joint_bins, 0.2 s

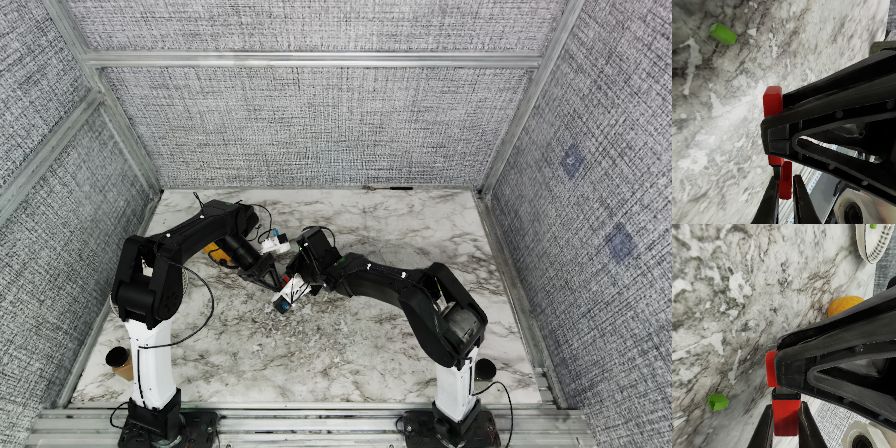R joints 43 108 70 -7 -13 -100, 340 60 105, 37 60 -71, 37 60 71, 16. L joints -16 120 93 -75 44 20, 303 94 108, -36 -61 -70, -37 -60 71, 7. Camera -138 -56 893, 64 0 -77, 0 -100 0

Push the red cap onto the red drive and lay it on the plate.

128 128 128 128 128 128 0 128 128 128 128 128 128 0
